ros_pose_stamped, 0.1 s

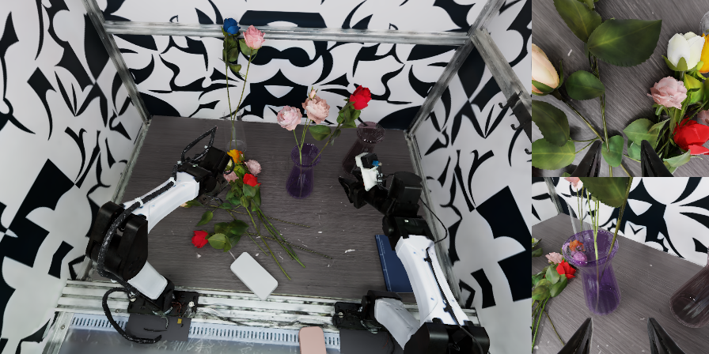R 335 -218 237, 77 52 -38, 56 -83 1, 46. L 350 202 96, 41 10 -91, 69 -68 24, 33. Camera -121 -2 928, 54 3 -84, 6 -100 1
right_pose: {position: {x: 0.3354, y: -0.2181, z: 0.2371}, orientation: {x: -0.793, y: -0.246, z: -0.534, w: 0.161}}
right_gripper: {position: 0.0459}
left_pose: {position: {x: 0.3496, y: 0.2018, z: 0.0959}, orientation: {x: 0.890, y: 0.400, z: 0.214, w: 0.039}}
left_gripper: {position: 0.0327}

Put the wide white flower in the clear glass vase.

right_pose: {position: {x: 0.3353, y: -0.2181, z: 0.2371}, orientation: {x: -0.792, y: -0.246, z: -0.535, w: 0.160}}
right_gripper: {position: 0.0461}
left_pose: {position: {x: 0.3461, y: 0.2079, z: 0.0885}, orientation: {x: 0.894, y: 0.405, z: 0.193, w: 0.013}}
left_gripper: {position: 0.0315}
